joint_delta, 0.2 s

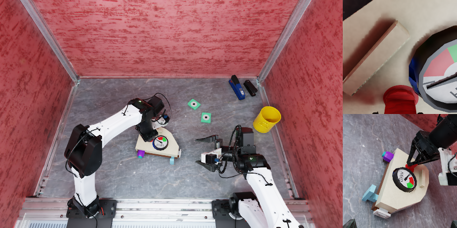R joints 4 52 31 -28 -64 -82, 194 -141 187, 23 91 -35, 83 1 55, 80. L joints -36 114 92 -68 0 19, 302 79 87, -1 1 -100, -83 -56 0, 35. Camera -83 -38 924, 52 1 -85, 1 -100 -1

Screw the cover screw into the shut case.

R500500500500500500499 L500496512496508102501
